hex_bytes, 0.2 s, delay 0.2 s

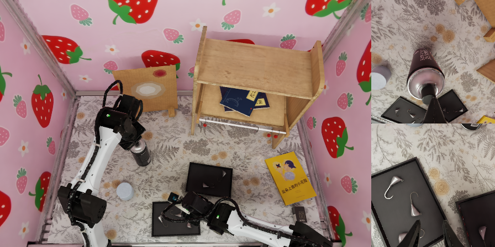R -2 998 172, -47 83 31, 40 -11 91, 33. L -192 869 395, 6 98 19, 68 -18 71, 0. Camera 1085, 0 88 47, 100 0 0

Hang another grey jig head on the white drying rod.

7E47D883883B808808A92800800800800800800FFF
